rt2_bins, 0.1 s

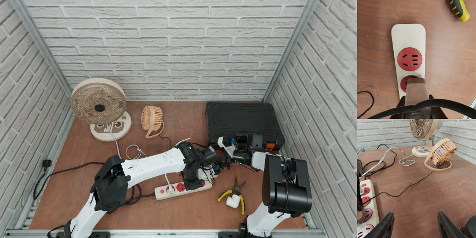R 321 -197 118, 30 92 -24, 95 -32 -2, 57. L 203 -111 72, 1 -9 -100, -98 -20 1, 26. Camera -110 -55 881, 63 0 -78, 0 -100 0

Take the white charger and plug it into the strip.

0 128 128 128 128 128 128 92 127 128 125 131 129 127 254
